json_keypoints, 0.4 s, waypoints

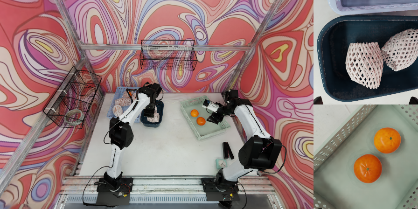R 372 -293 182, 37 30 -88, 84 -52 18, 82. L 418 112 166, 26 7 -96, 96 -12 25, 83. Camera -116 64 882, 64 0 -77, 0 -100 0
{"right": {"points": [327.5, -328.9, 287.8, 329.4, -267.1, 173.1, 414.5, -319.6, 191.3]}, "left": {"points": [386.8, 103.6, 281.9, 467.3, 105.5, 179.2, 368.8, 117.5, 153.4]}}

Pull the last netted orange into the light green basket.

{"right": {"points": [327.0, -328.2, 287.9, 328.5, -266.1, 173.2, 414.3, -318.9, 191.5]}, "left": {"points": [385.2, 103.7, 286.4, 467.2, 104.4, 184.8, 368.9, 116.4, 157.5]}}
